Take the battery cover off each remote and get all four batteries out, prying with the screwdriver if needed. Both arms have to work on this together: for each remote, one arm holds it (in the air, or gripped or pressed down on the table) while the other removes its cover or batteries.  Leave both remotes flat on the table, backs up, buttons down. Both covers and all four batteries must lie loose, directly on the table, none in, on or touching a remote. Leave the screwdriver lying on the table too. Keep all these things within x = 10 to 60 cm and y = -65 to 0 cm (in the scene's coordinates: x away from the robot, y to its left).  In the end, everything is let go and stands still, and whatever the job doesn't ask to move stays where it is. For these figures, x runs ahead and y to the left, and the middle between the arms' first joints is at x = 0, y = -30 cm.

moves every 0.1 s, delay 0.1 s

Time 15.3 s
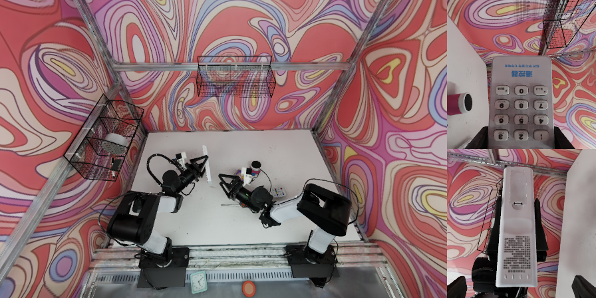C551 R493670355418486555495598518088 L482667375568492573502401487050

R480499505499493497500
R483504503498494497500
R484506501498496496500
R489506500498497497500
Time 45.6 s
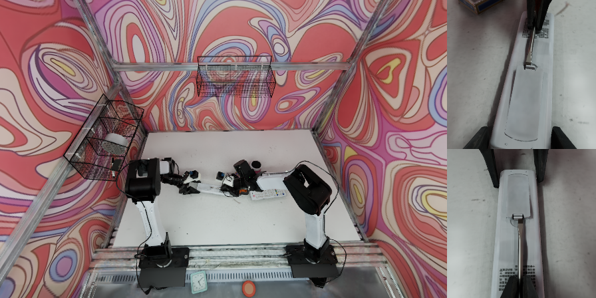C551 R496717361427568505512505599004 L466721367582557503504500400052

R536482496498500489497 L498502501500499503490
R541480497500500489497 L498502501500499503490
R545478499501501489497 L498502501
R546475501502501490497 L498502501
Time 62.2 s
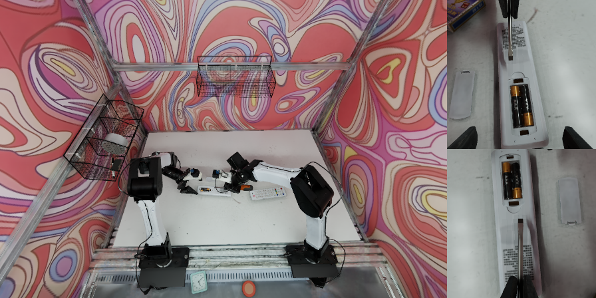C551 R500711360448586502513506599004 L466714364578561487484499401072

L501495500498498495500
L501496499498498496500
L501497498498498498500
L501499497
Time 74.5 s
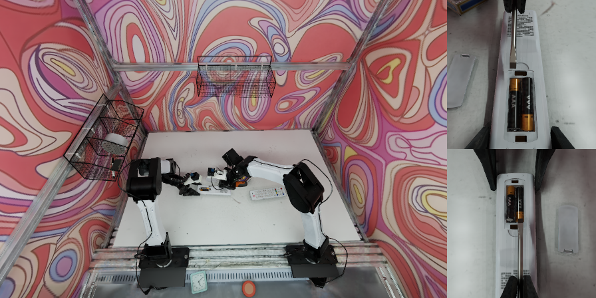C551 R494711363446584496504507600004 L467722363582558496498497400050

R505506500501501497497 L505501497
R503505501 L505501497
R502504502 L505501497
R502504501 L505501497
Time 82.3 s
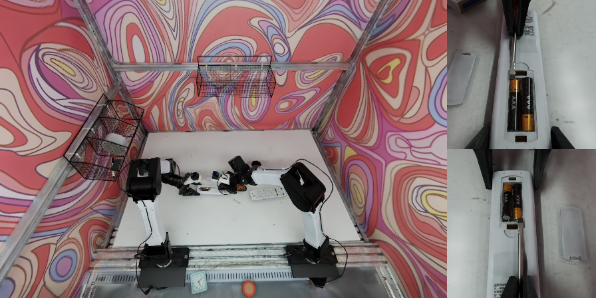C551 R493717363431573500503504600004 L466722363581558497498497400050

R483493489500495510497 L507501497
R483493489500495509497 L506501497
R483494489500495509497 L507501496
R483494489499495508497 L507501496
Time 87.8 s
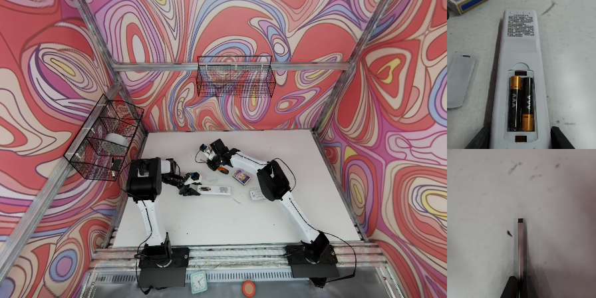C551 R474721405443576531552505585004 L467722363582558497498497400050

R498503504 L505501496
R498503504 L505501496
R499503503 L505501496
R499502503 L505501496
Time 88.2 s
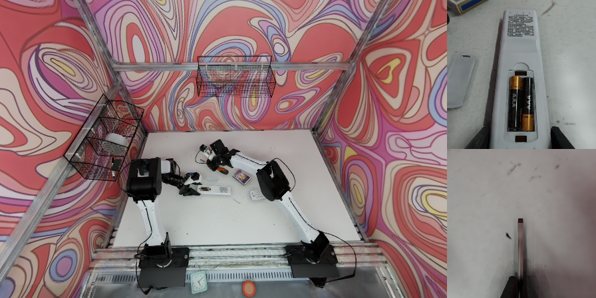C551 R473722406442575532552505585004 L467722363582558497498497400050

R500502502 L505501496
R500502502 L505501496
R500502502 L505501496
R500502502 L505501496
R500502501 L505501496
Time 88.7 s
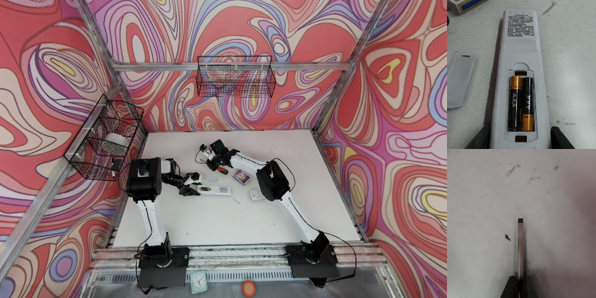C551 R473722406442575532553505585004 L467722363582558497498497400050

L505501496
L505501496
L505501496
L505501496
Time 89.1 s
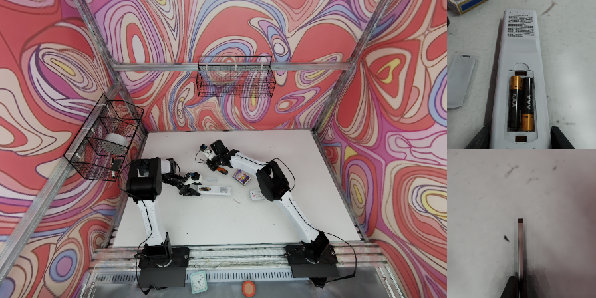C551 R473722407442574533554505584004 L467722363582558497498497400050

L505501496
L505501496
L505501496
L505501496
L505501496
L505501496
L505501496
R501501500500500500514 L505501496
R501501500500500500514 L505501496
R500501500500499500512 L505501496
L505501496
L505501496
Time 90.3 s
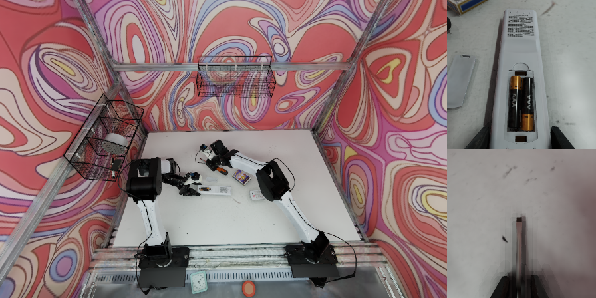C551 R473722407442574533554505584017 L467722363582558497498497400050

L505501496
R500495499 L505501496
R500488499 L505501496
R500478498 L505501496
R499469498 L505501496
R496455494501497502500 L505501496
R493441490503494504500 L505501496
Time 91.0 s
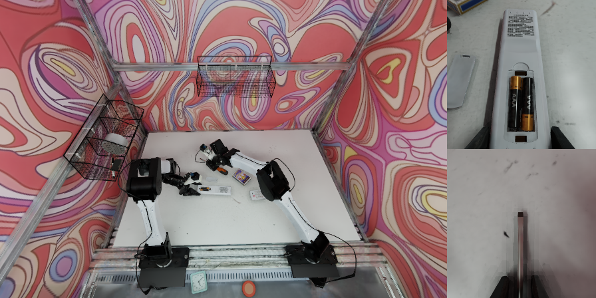C551 R474721406444577531554506584017 L467722363582558497498497400050

R490440477504488507500 L505501496
R486434466506484511500 L505501496
R486436472507486512500 L505501496
R483439482509488513500 L505501496
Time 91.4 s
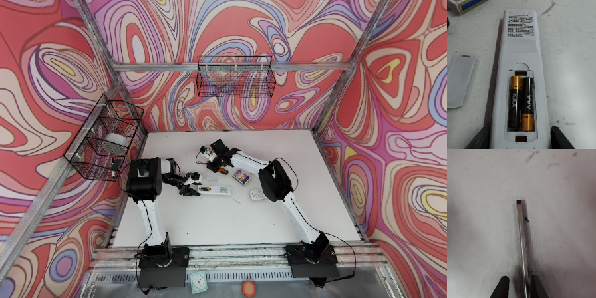C551 R475717396441578522546510588017 L467722363582558497498497400050

R483446480510487514506 L505501496
R489454469509484514506 L505501496
R490455467508484514500 L505501496
R487449466510483516505 L505501496
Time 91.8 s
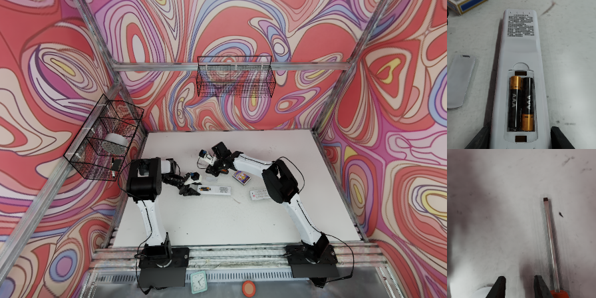C551 R475717387436575515535512593022 L467722363582558497498497400050

R487447465512482518505 L505501496
R490450464512483518500 L505501496
R493455465512483518505 L505501496
R493458469511485517505 L505501496
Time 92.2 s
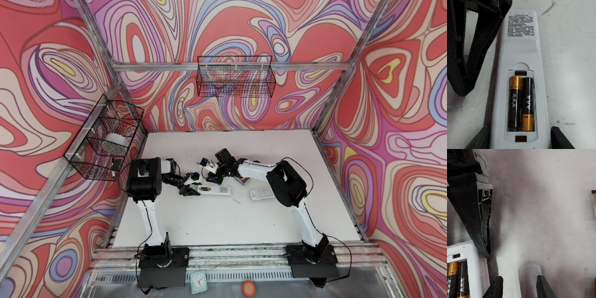C551 R476715374428569507521513597029 L467722363582558497498497400050

R494461473511486516500 L505501496
R493461478510488515500 L505501496
R491460486510490514500 L505501496
R491465489509492512500 L505501496
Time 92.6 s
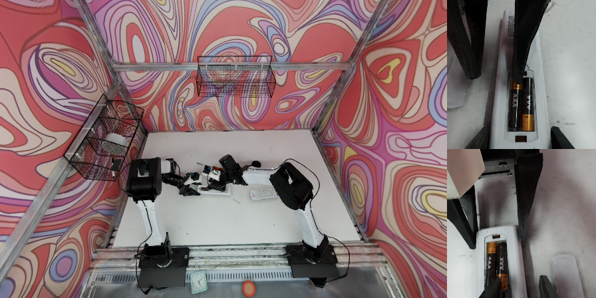C551 R478715366423564501511511599031 L467722363582558497498497400050

R491469492508494511500 L505501496
R492472490506494510500 L505501496
R493475489505494509500 L505501496
R493477488504493509500 L505501496
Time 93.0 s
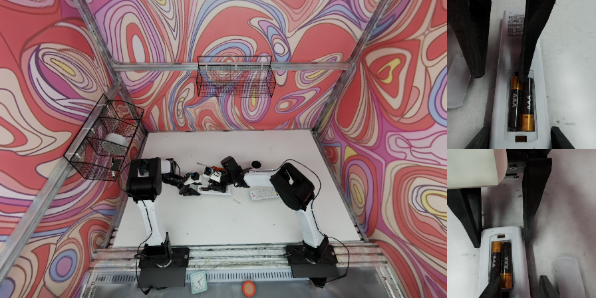C551 R478715366421561503510507599031 L467722363582558497498497400050

R494480487503493508500 L505501496
R494482485502493507500 L505501496
R494483485502493506500 L505501496
R494483485501493505500 L505501496
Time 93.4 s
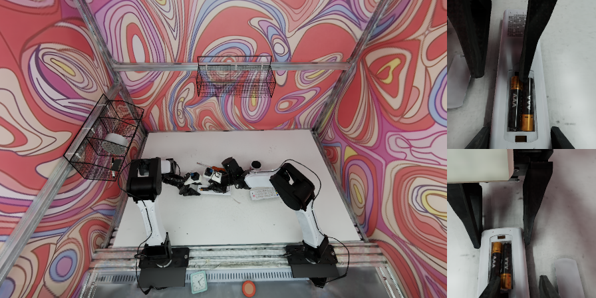C551 R478715366419558505509505599031 L467722363581558496498497400050

R494483485500493505500 L505501496
R495483485500494504500 L505501496
R495483485500494504500 L505501496
R495483485500494504500 L505501496
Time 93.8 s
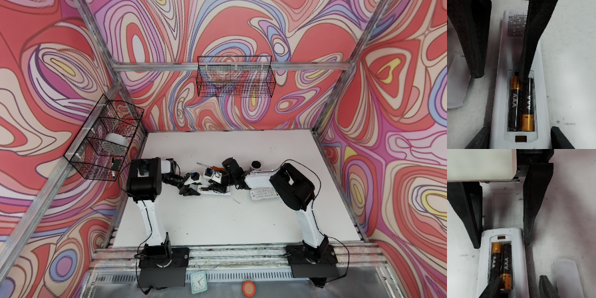C551 R478715366419558505508504600031 L467722363581558496498497400050

R495484485499494504500 L505501496
R494485487499494504500 L505501496
R496489496500498502500 L505501496
R501491509502502501500 L505501496
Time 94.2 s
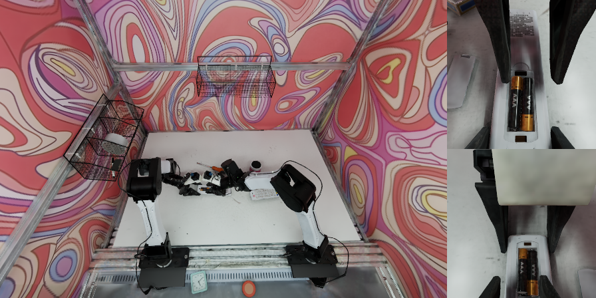C551 R476713358417555495499508600031 L467722363582558496497498400050

R503493514503504501500 L505501496
R503495515503504500500 L504501496
R502496513503504500500 L505501496
R501497510503503500500 L505501496
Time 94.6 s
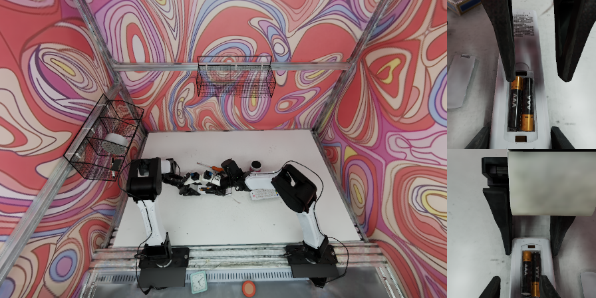C551 R477712360417555496500507600031 L467722363582558496497498400050

R499497507503502500500 L505501496
R498497505 L505501496
R498497504 L505501496
R499498502 L505501496
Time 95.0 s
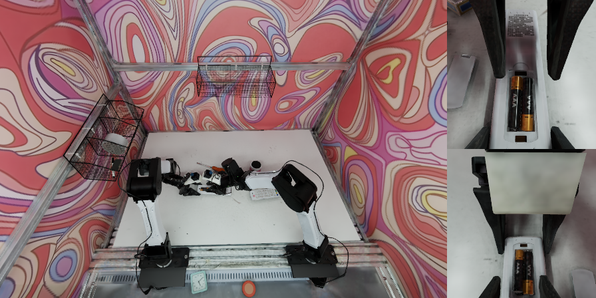C551 R477712361417556498502506600031 L467722363582558496497498400050

L504501496
L505501496
L505501496
R499504501 L505501496
R499509502500498501500 L505501496
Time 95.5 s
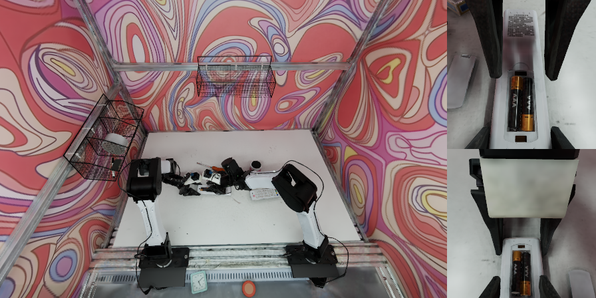C551 R477711362417555499502505600031 L467722363582558496497498400050

R499512503 L505501496
R500515502 L505501496
R500518500 L505501496
R500522497497498499500 L505501496
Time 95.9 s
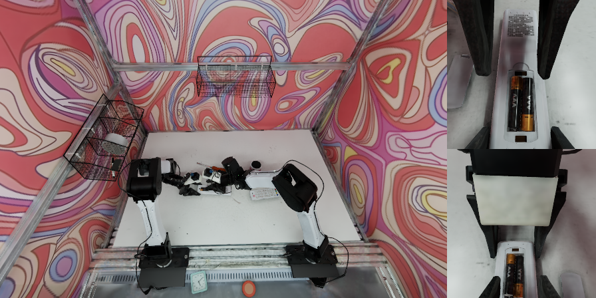C551 R476710364416554501502502600031 L467722363582558496497498400050

R500524496496498498500 L504501496
R501526495496498498500 L504501496
R502527494495498497500 L505501496
R503528494494499496500 L505501496
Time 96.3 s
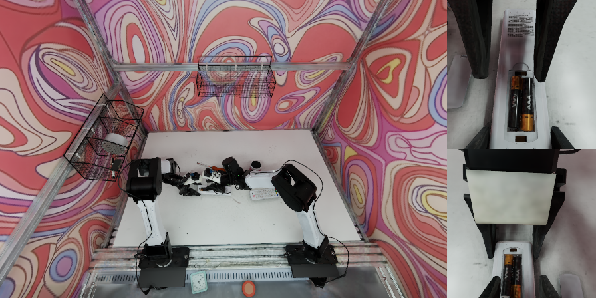C551 R476711364415553501502501600031 L467722363582558496497498400050

R505530493494499495500 L505501496
R504528493494499495500 L505501496
R504527493494499496500 L505501496
R504527493494499496500 L505501496
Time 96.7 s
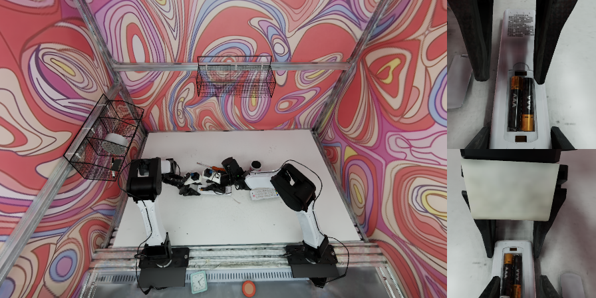C551 R476712364416554501502501600031 L467722363582558496497498400050

R504527493494499496500 L505501496
R504527493494499496500 L505501496
R504526493494499496500 L505501496
R504522494495499496500 L505501496
R503513495496499498500 L505501496
R503509496497500498500 L505501496
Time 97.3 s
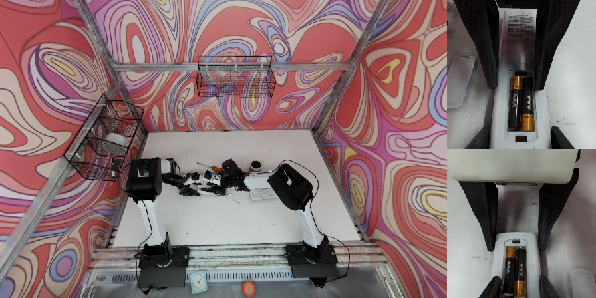C551 R477716363417555499501504600031 L467722363582558496497498400050

R503507497498500498500 L505501496
R503508496498500498500 L504501496
R503507497 L505501496
R503507497 L505501496
R503507497 L505501496
R503507497 L504501496
R503507497 L505501496
R503507497 L505501496
R502507497 L505501496
R502506497 L505501496
R502506497 L505501496
R502506497 L505501496
R502506497 L505501496
R502506497498500498495 L505501496
R502506497498500498495 L505501496
R502506497498500498495 L505501496
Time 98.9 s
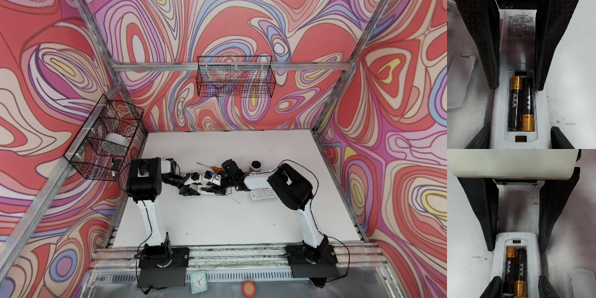C551 R477716363416555498501504600028 L467722363581558496497498400050

R503506498498500498495 L505501496
R503506498498500498495 L504501496
R503506498498501498495 L504501496
R503506499499501498495 L505501496
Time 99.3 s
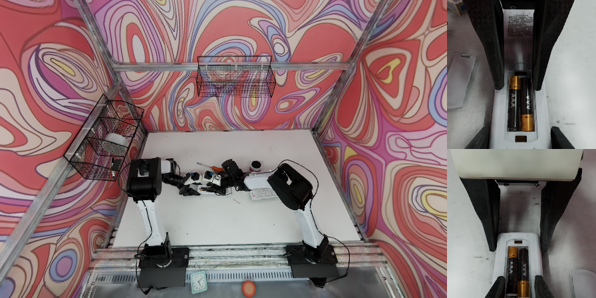C551 R476716363416555497500505600022 L467722363581558496497498400050

R503506499499501498495 L505501496
R503506500499501497495 L505501496
R503506500499501497495 L505501496
R503506500499501497495 L504501496
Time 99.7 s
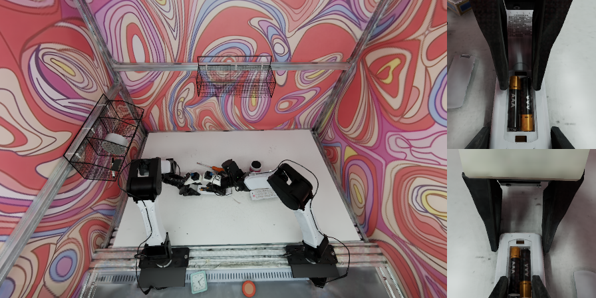C551 R476716362416554497499505600019 L467722363581558496497498400050

R503506500499502497495 L505501496
R503506501499502497508 L505501496
R503506501499502497500 L505501496
R503506501499502497500 L504501496
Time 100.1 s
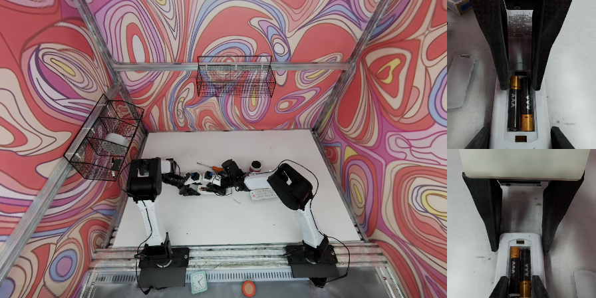C551 R476716362416554497499505600018 L467722363581558496497498400050

R503506501499501497500 L505501496
R503506501499502497500 L505501496
R503506501499502497500 L504501496
R503506501499501497500 L505501496
R503506501499501497500 L505501496
R501501503499501498500 L505501496
R500496504499501499500 L505501496
R500491506500500500500 L505501496
R500486507 L505501496
R501482507 L505501496
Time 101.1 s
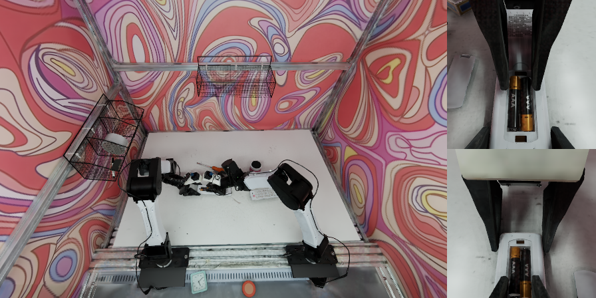C551 R476716362417555496499506600018 L467722363581558496497498400050

R502477507 L504501496
R504472506 L504501496
R506468504502500503500 L504501496
R504457502502500503500 L504501496
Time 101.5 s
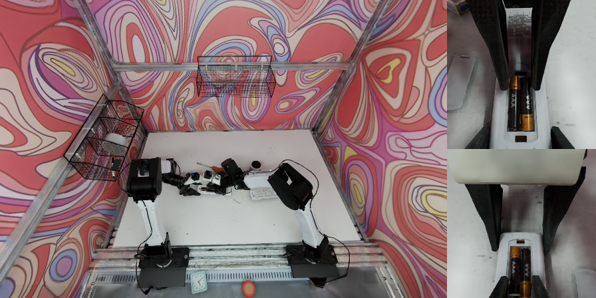C551 R477716362418557495499508600018 L467722363582558496497498400050

R500447501503500504500 L502501497
R491450489504501504500 L500502497
R480452478506501506500 L498502499
R474454472507501508500 L496502500
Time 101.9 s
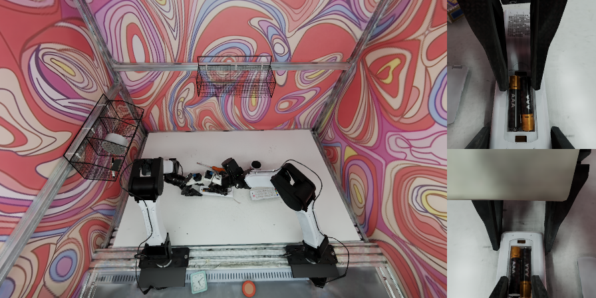C551 R479715360421562497504509599018 L470722362582557493493498400050

R470460463506499510500 L495501500
R467467459506498511500 L496501501
R464471454504496512500 L496501503501497499490
R464479450502493512500 L497501504502497499490
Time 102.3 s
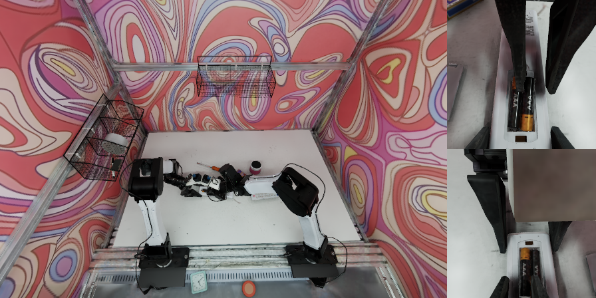C551 R477716357423563509513502599017 L469722361581558492493496400050

R465485448499490512500 L498501505502497499490
R467489444496487512500 L499501506502497499490
R467493442494485511500 L499501506502497499490
R468493441493483510500 L499501506502497499490
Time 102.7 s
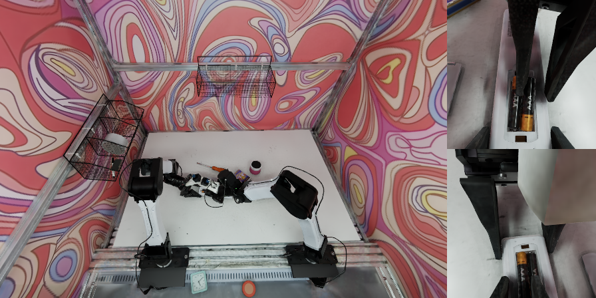C551 R476716357422560519521496598017 L469722361581558492493496400050

R468496441492481509500 L499501506502497499490
R469500441492480508500 L499501506502497499490
R469502441491479508500 L500501506502497499490
R470505441491479507500 L500501506502497499490
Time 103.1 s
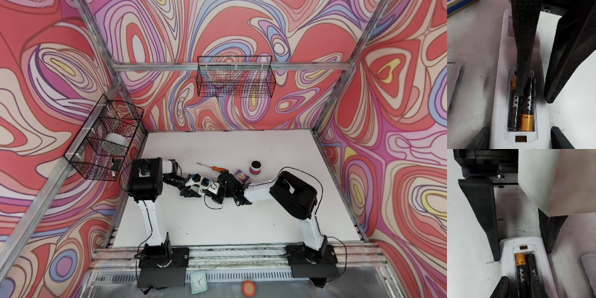C551 R475716357421558521522494597017 L468722361581558492493496400050

R471507440491479506500 L501501507502497499490
R474509440490480505500 L501501507502497499490
R476512440489480503500 L501501507502497499490
R478512440489480502500 L500501507502497499490
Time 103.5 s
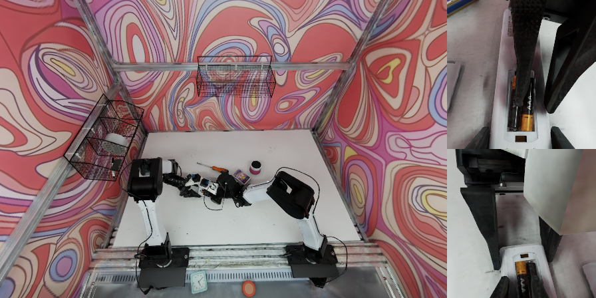C551 R473716357419554522521493597017 L468722361581558492493496400050

R479512440488480501500 L500501507502497499490
R480512440488480501500 L501501507502497499490
R481512440488480501500 L501501507502497499490
R481512440487480500500 L501501507502497499490
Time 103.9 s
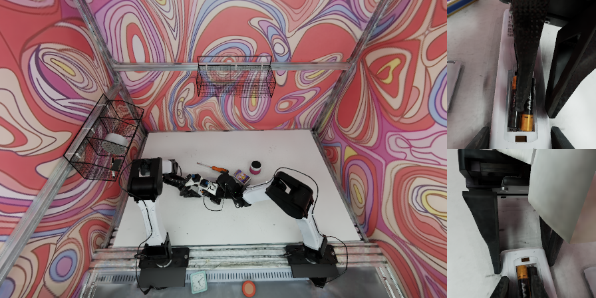C551 R472716357418553522521492597017 L468722361581558492493496400050

R482512440487480500500 L500501507502497499490
R482512440487480500500 L501501507502497499490
R482512440487480500500 L501501507502497499490
R486509452487480500514 L501501507502497499490
R491506464487479500510 L500501507502497499490
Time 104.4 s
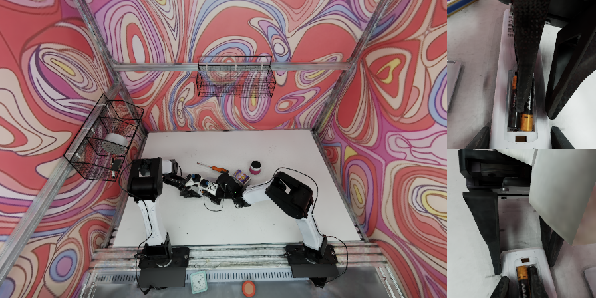C551 R472716356418553521520493598023 L468722361581558492493496400050

R495503478488480499500 L500501507502497499490
R501500493489482499500 L501501507502497499490
R504497503491485500500 L501501507502497499490
R506495511492490500500 L501501507503497499490
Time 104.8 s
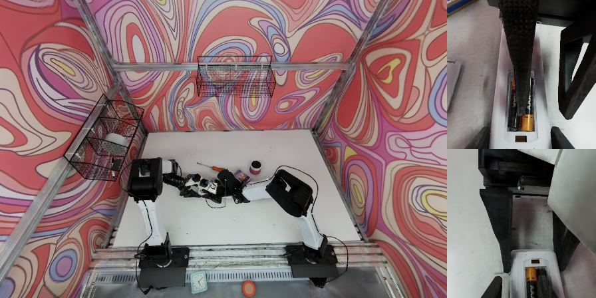C551 R472716355416554505505498600028 L468722361581558492494494400050

R506494513493494500500 L500501507504498499490
R507490513495498500500 L500501506505499499490
R509485513496502500500 L500501506505500499490
R511482515496504500500 L500502505505500499490
